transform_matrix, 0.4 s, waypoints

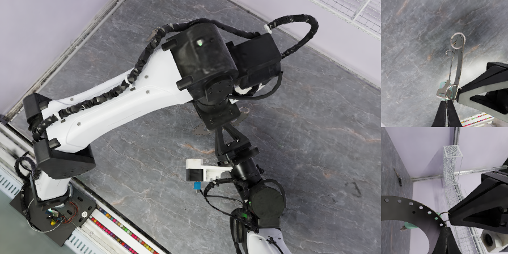R 346 55 188, 48 86 17, 1 -19 98, 2. L 353 82 213, 12 -3 -99, -48 -88 -3, 1. Camera 169 7 769, 22 16 -96, 58 -81 0
right matrix: -0.879 0.008 0.477 0.346 0.467 -0.192 0.863 0.055 0.098 0.981 0.165 0.188; gripper: 0.002
left matrix: 0.870 -0.477 0.124 0.353 -0.477 -0.878 -0.030 0.082 0.123 -0.033 -0.992 0.213; gripper: 0.001

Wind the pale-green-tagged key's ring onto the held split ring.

right matrix: -0.878 0.067 0.473 0.341 0.461 -0.146 0.875 0.063 0.128 0.987 0.098 0.170; gripper: 0.000
left matrix: 0.863 -0.487 0.132 0.350 -0.482 -0.874 -0.070 0.080 0.149 -0.004 -0.989 0.213; gripper: 0.000
